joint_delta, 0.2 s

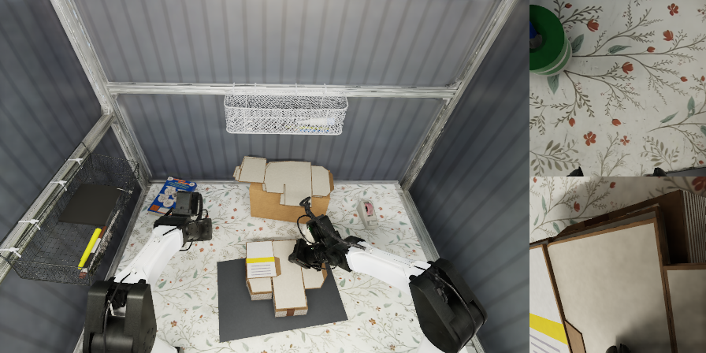R joints 34 104 64 -16 -19 51, 329 -9 85, 24 58 -78, -10 -78 -61, 0. L joints -1 89 64 -34 1 -8, 388 294 134, 51 -3 -86, 8 -99 8, 40. Camera -84 62 902, 69 3 -72, 4 -100 0

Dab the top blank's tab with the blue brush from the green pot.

R502505500490506505500 L548526550536519547501
